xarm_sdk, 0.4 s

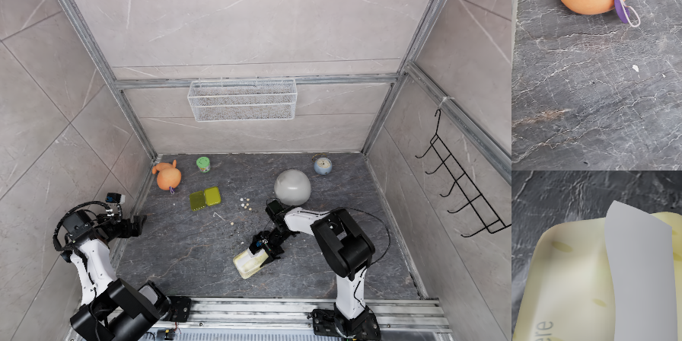R 186 -12 34, -43 61 -66, 78 62 6, 66. L 246 447 176, 78 0 -63, 0 -100 0, 94. Camera -99 -57 876, 64 8 -76, 8 -100 -4
right.set_servo_cartesian([186.1, -11.9, 34.1, 174.6, -48.3, 132.3])
right.set_gripper_position(596)
left.set_servo_cartesian([246.5, 446.8, 176.4, 179.6, -51.0, 0.5])
left.set_gripper_position(850)

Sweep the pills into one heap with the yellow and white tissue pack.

right.set_servo_cartesian([221.2, 18.8, 24.3, 181.3, -48.1, 127.2])
right.set_gripper_position(236)
left.set_servo_cartesian([246.5, 446.7, 176.5, 179.5, -51.1, 0.5])
